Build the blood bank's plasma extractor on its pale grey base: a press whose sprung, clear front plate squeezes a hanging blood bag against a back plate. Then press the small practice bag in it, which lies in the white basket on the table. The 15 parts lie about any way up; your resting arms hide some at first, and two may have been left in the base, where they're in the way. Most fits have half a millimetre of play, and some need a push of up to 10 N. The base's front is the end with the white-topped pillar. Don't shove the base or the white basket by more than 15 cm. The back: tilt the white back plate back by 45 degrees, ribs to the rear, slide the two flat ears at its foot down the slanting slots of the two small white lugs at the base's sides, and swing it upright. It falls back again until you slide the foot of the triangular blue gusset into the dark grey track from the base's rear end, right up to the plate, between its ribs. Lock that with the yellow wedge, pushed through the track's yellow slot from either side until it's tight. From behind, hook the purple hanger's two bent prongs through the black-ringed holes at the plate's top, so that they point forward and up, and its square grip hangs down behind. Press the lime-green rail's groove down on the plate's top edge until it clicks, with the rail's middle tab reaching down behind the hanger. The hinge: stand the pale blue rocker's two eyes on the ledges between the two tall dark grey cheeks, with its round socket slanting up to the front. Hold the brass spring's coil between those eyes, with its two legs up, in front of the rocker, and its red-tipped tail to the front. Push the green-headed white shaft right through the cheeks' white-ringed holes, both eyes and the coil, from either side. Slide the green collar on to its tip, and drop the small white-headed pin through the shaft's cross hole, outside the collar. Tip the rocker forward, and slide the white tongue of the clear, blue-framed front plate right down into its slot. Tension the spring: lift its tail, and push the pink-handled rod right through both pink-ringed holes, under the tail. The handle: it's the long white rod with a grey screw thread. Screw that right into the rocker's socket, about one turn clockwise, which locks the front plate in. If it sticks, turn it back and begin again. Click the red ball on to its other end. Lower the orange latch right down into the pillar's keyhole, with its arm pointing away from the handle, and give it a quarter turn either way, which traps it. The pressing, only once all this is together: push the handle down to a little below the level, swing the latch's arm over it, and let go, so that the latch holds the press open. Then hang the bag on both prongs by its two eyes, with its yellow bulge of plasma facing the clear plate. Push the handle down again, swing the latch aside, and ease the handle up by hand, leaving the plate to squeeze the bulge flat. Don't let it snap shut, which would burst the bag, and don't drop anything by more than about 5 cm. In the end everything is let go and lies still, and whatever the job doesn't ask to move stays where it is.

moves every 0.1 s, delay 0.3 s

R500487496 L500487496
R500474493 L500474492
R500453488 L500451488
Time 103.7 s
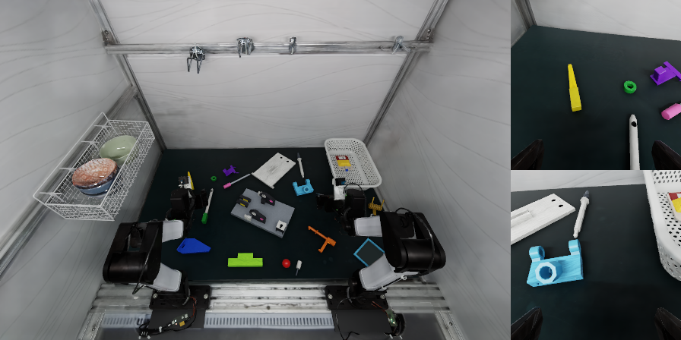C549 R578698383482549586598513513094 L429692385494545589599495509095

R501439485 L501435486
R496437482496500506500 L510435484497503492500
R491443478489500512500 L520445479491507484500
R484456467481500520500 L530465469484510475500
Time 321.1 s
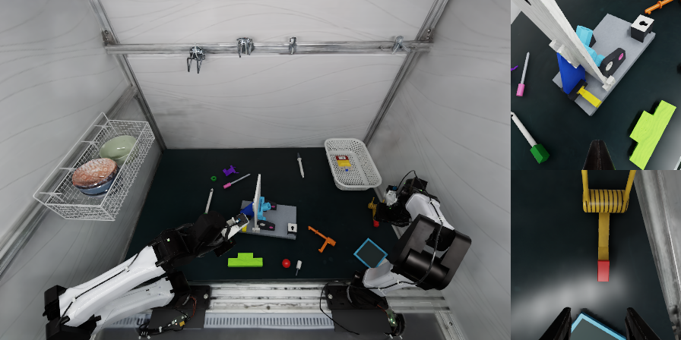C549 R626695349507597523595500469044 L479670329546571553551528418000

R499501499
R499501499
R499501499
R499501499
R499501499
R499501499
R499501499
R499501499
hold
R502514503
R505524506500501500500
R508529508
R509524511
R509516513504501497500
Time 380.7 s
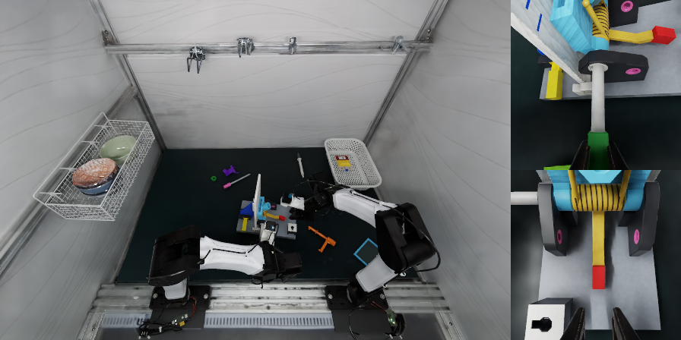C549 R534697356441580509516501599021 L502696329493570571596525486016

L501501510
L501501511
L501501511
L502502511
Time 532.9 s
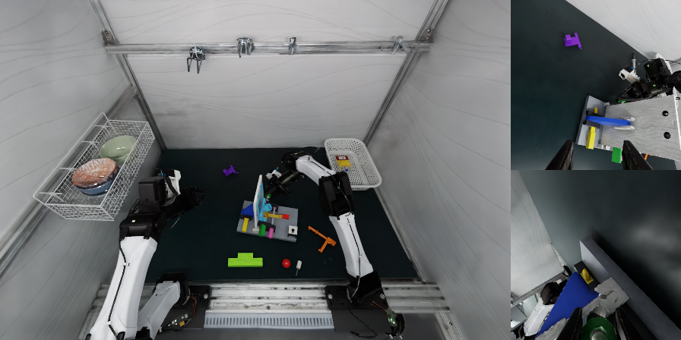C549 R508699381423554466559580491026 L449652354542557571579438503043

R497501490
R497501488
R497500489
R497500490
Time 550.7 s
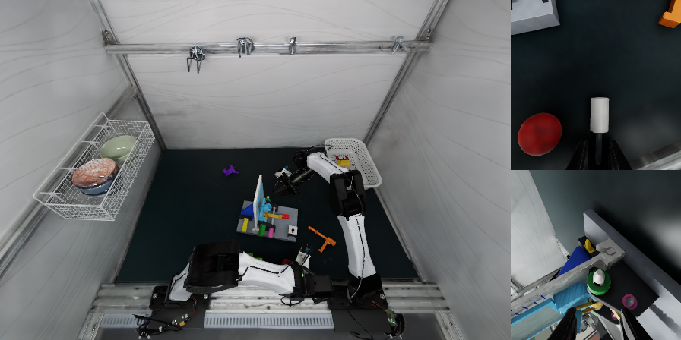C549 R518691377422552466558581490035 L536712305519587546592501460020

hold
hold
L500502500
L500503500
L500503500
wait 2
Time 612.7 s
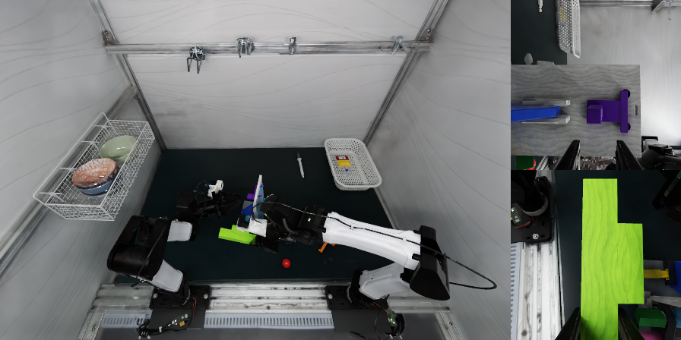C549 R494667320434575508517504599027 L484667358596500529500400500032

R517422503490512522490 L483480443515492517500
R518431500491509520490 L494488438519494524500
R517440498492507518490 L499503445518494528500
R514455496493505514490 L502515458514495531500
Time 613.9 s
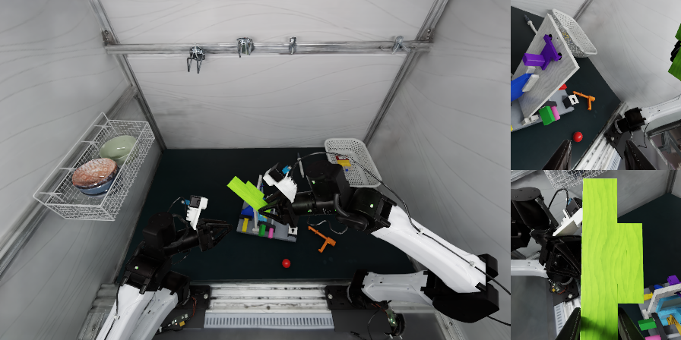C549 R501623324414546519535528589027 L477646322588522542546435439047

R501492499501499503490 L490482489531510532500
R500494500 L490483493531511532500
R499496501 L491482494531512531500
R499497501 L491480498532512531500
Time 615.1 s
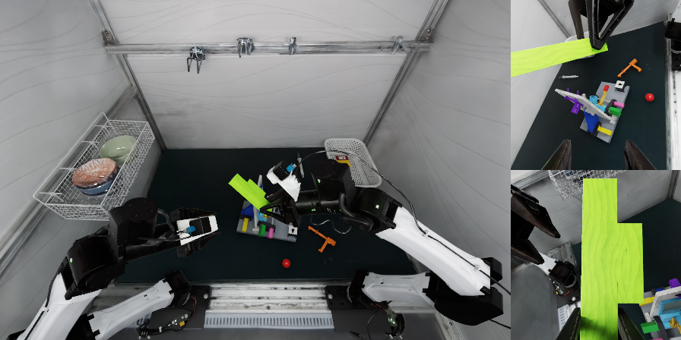C549 R502620323412543519533529590027 L473622312578545545524545414047

L506482511531515529500
L510482511531516529500
L511483512531516529500
L513486512531516529500
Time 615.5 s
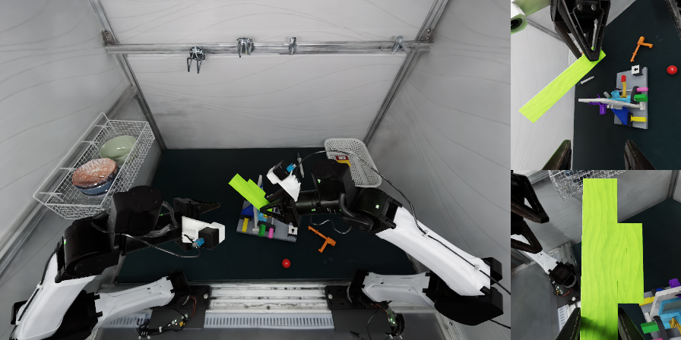C549 R502620323412543519533529590027 L475613315573550547492575434047

L515487511530516528500
L515491510527515525500
L514492510524513522500
L512496510518510517500
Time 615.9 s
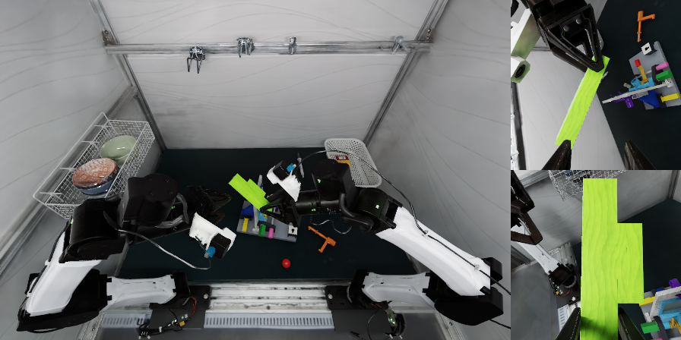C549 R502620323412543519533529590027 L481607317568553550461585463047

L511498509514508513500
L507499506509505508500
L504498503506503504500
L502495501504502501500
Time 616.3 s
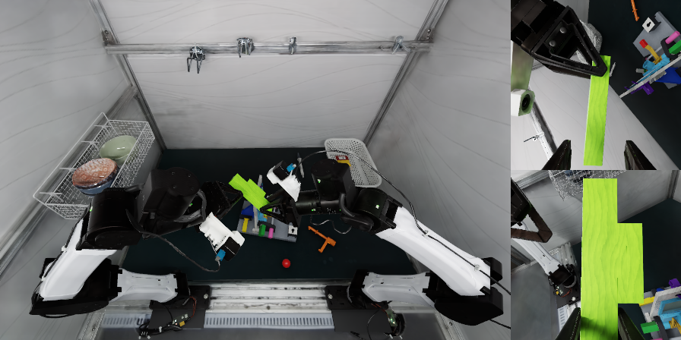C549 R502620323412543519533529590027 L487606320564556553441580487047

L502495501503501500500
L502495501
L502495500
L502495500
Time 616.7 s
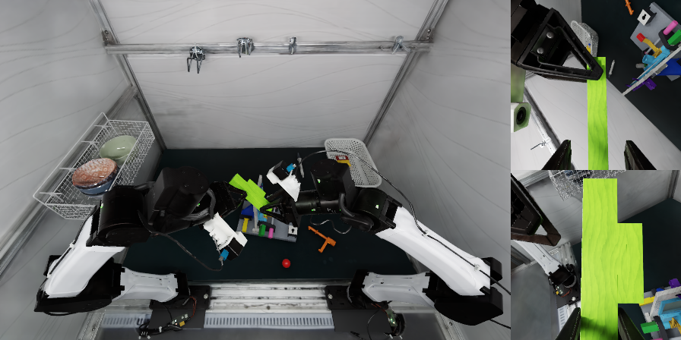C549 R502620323412543519533529590027 L488607321562557554436577493047

L502496500
L502497500
hold
hold
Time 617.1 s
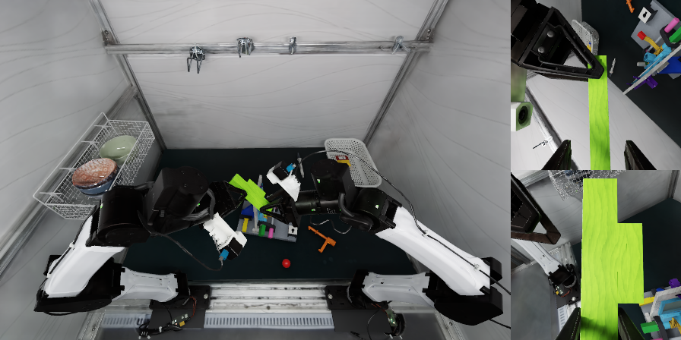C549 R502620323412543519533529590026 L488607321562556555436577494047

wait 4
L503507505500500498500
L507514510500500497500
L507514509
L510510509
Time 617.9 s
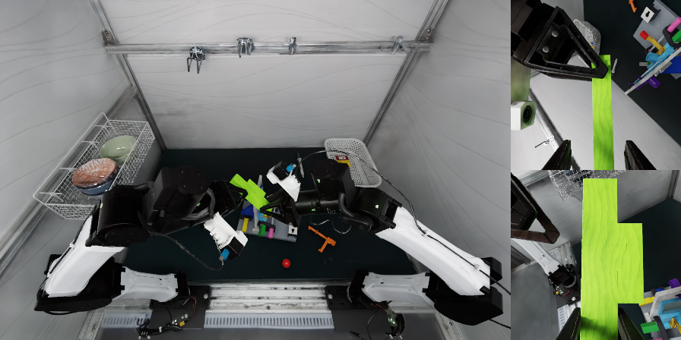C549 R502620323412543519533529590026 L488606321563555555436577495047

L512506508500501497500
L512509508
L509509507
L508508506
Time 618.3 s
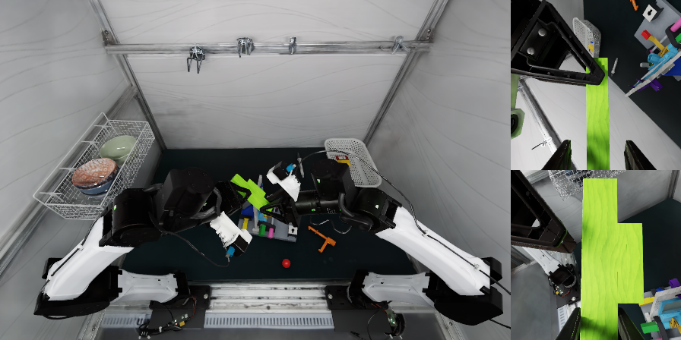C549 R502620323412543519533529590026 L491610324563554555438578494047

L508509506
L508510506
L508511507
L508511507
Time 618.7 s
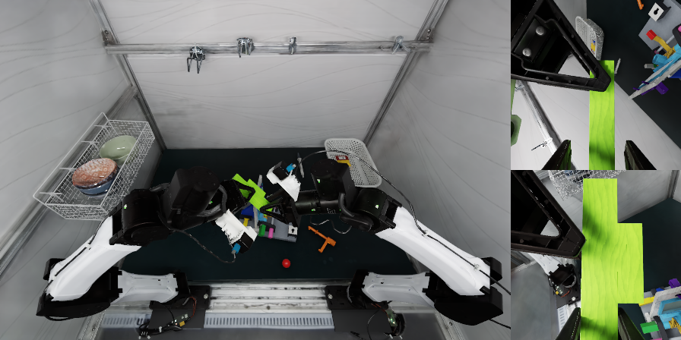C549 R502620323412543519533529590026 L493611326564553556439579495047

L506510505
L505509503
L503507502
L502507501
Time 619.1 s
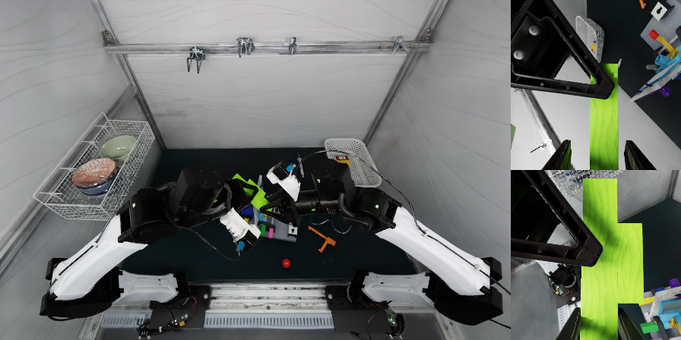C549 R502620323412543519533529590026 L495613328564553556439579495047

L501507501
L501508501
L500507501
L500505500
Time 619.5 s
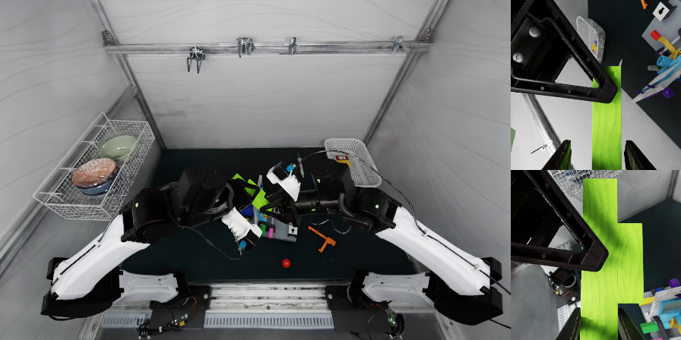C549 R502620323412543519533529590027 L496613328564553556439579495047

hold
hold
hold
hold
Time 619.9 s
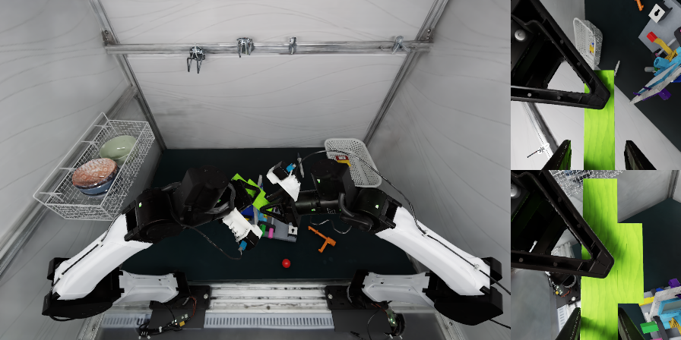C549 R502620323412543519533529590027 L496615329564554555438578494047

L499499500500500500460
L499499500500500500460
L499499500500500500474
L500499500500500500479
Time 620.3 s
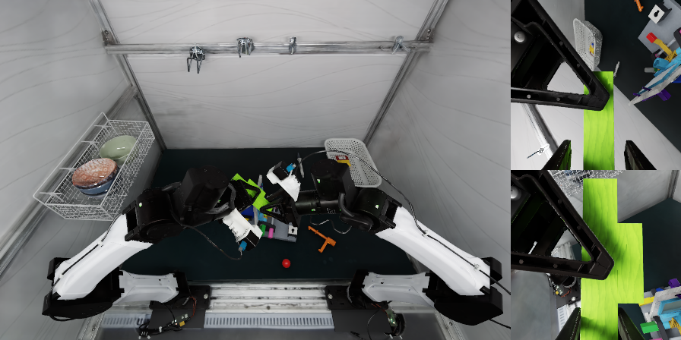C549 R502620323412543519533529590027 L496615328564554555438578494037

L500499500500500500479
L500499500500500500479
hold
hold
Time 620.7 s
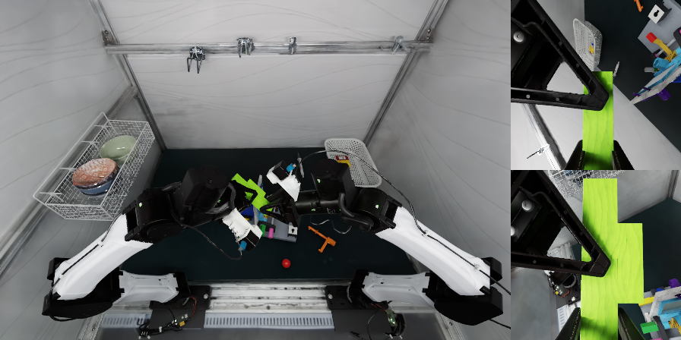C549 R502620323412543519533529590027 L496615328564554555438578494022

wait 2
R500501500500500500516
R500500500500500500516
R500501500500500500514
R500501500
R501500500 L499498500
L499498500
R509497498
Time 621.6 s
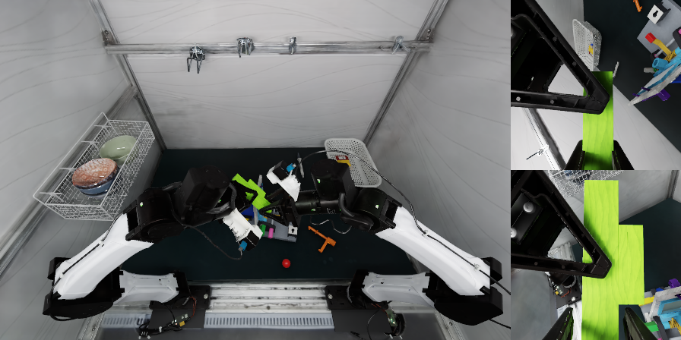C549 R502620323412543519533529590041 L496615329564555554438578494022

R518492496
R524489494
R525487491
R521490490
R514497491
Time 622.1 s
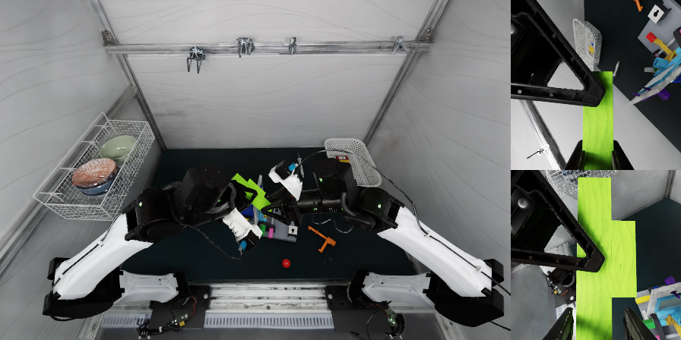C549 R505620324412543520535529589041 L496615329564555555438578494022

R511500492498498498500
R510500493498498498500
R511497493
R511496493
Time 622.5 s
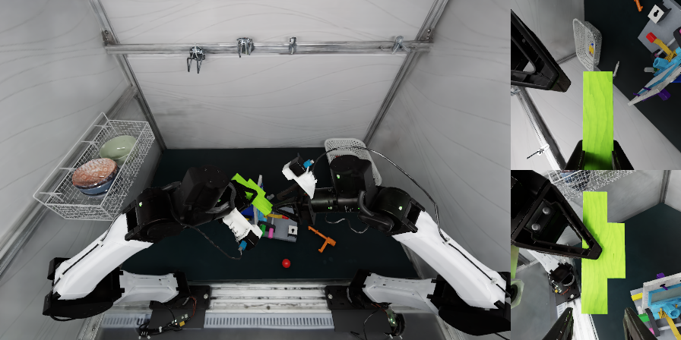C549 R510616323412542522535528590041 L496615329564555555438578494022

R511496492
R511497493
R509498494
R506499494
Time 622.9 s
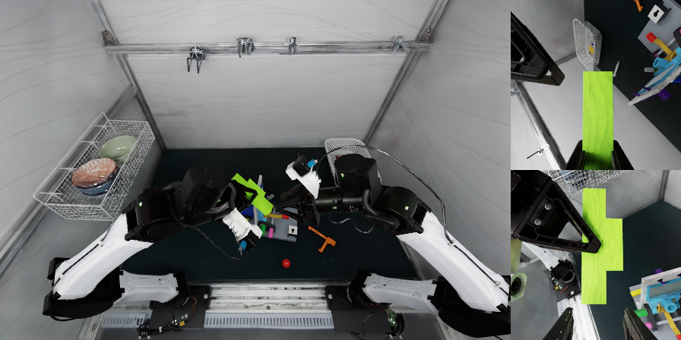C549 R513615322412543521535528589041 L496615329564555555438578494022

R503500494
R502500494
R502500495
R502500495
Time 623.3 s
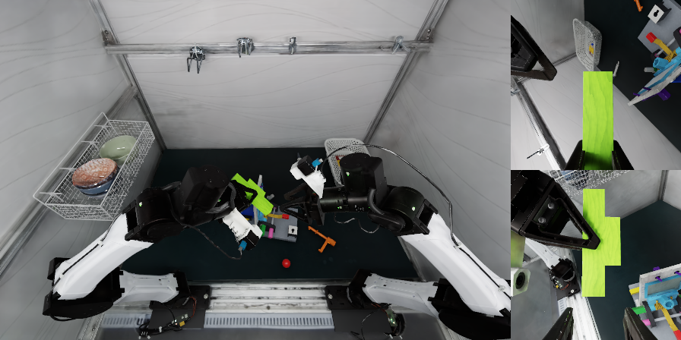C549 R515614322412543521535528589041 L496615329564555555438578494022

R502499496
R501499497
hold
hold
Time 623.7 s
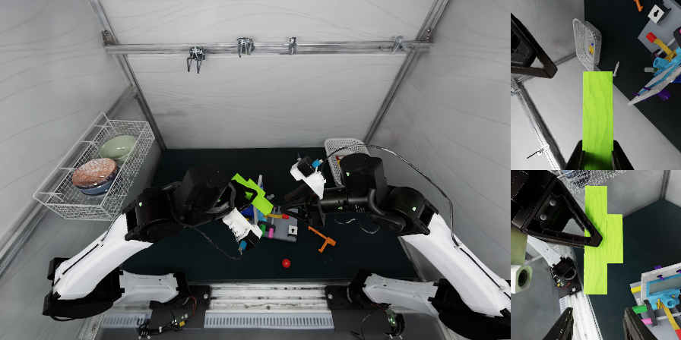C549 R515614321412543520534528590041 L496615329564554555438578494022

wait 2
R506503505493502500500
R512506510486504500500
R510516522475508501500
R501527528466509501500
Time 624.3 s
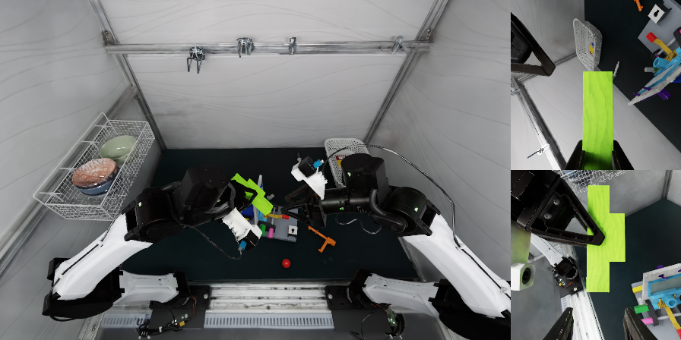C549 R516614321412543519534529590041 L496615329564554555438578494022

R495538532459510501500
R493545533455510502500
R495548533454512503500
R497544532455512505500
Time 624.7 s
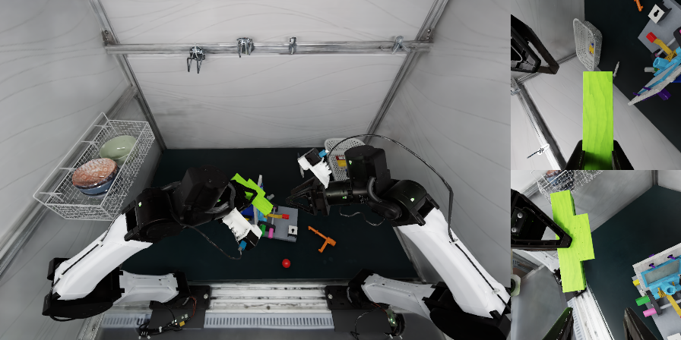C549 R520617329413545520542547578041 L496615329564554555438578494022

R499541531457513506500 L500502504495495497490
R500541532457514507500 L500504507490490495490
R503541530458514507500 L501507513483482490490
R504539528459514508500 L503512517477477488490
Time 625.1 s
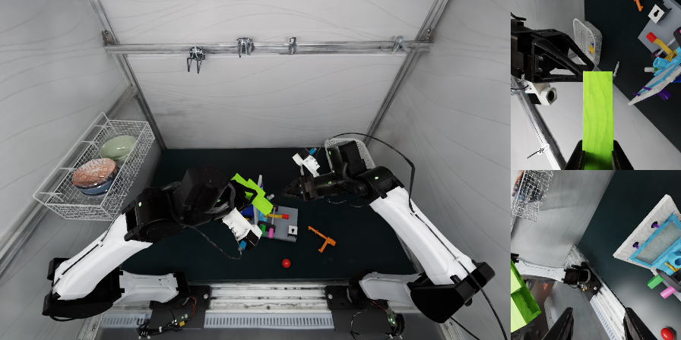C549 R520632341414550511550576543041 L496615329564554555438578494022

R505534523464512508500 L502516519473472486490
R505530518468510507500 L501517520472470485490
R504522512475507506500 L500517518472468484490
R503518509480506505500 L498517519473467484490
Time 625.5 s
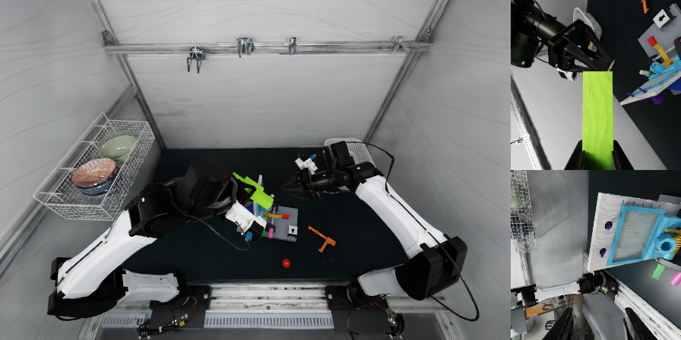C549 R523644351412548506548588501041 L496615332560557557448581473022

R500513503486503504500 L498517519474466484490
R499510500490501502500 L497518519475465484490
R498509499493500501500 L496518519476464484490
R499509500495500501500 L495519519476463484490
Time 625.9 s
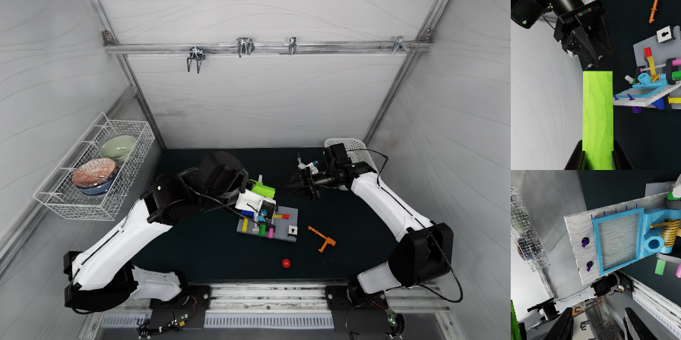C549 R525650356410544504542588477041 L496619338551564557472576441022

R499508500495500501500 L494519520477462484490
R499508499496500501500 L494520520478462484490
R499508499496500500500 L493520519479461484490
R500507499 L493521519480461485490
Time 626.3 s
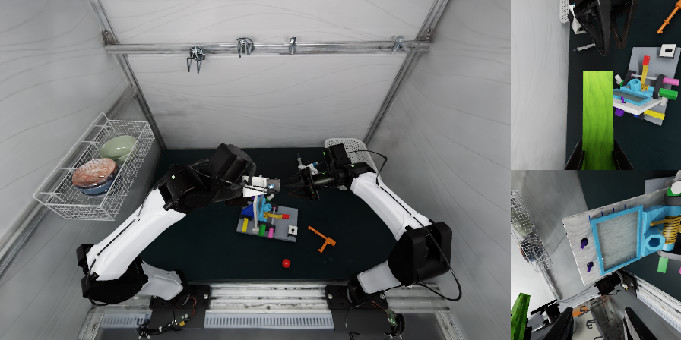C549 R525650356410543503541587474041 L496622343544569557502563422022

R500503500 L492521519482461485490
L492521519482460486490
L491522519483459486490
L492522519484459486490
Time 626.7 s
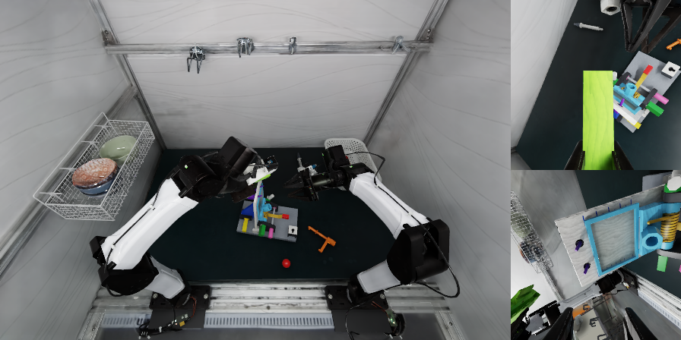C549 R524652356410543502540587471041 L494626349535575556540542419022

L492526518485459487490
L492527518486459488490
L495526516488463490490
L496526515490467492490
